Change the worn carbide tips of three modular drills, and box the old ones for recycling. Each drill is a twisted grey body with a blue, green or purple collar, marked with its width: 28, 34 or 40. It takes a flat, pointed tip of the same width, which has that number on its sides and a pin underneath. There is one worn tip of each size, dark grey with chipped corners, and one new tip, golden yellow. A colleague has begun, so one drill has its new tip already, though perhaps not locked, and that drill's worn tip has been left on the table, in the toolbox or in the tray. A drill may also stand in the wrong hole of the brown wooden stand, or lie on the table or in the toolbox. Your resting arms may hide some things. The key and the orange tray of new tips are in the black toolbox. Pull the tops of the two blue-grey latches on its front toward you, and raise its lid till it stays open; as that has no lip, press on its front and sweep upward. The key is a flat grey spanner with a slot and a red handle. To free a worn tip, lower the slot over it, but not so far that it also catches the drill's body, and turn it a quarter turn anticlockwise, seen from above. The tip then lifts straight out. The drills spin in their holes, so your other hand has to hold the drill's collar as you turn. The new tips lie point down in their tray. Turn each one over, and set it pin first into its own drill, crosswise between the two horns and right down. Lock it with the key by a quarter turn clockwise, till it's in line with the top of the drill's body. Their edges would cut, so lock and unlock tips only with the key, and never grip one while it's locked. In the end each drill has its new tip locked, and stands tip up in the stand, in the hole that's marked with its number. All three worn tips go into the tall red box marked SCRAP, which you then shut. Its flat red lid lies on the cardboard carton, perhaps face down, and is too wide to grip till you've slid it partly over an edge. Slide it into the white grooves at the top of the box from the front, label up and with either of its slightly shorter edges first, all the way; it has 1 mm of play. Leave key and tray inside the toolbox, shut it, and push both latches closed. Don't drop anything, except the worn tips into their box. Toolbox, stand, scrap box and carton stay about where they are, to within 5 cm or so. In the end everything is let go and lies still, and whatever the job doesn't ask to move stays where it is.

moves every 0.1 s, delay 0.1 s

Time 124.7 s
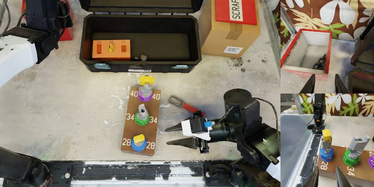C569 R520641275406532493493500600026 L438633370482551584598499522033

L542535432461504496500
L549537451460506495496
L554542466459507494500
L552553484460508496500
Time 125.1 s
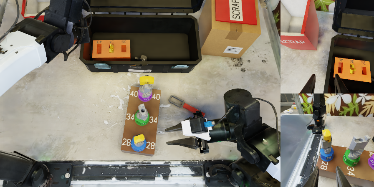C569 R520641275406532493493500600026 L455638355492575566599498514031

L547556491462508497500
L536545495470506498500
L528533498477504499500
L521523500484503499500
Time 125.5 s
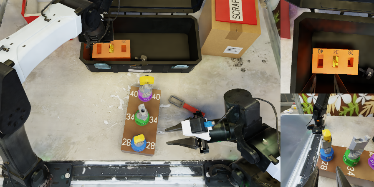C569 R520641275406532493493500600026 L471651359500591540600497507030

L519519503488502499500
L511522498490501501500
L504527492492501502500
L499523488493501502500
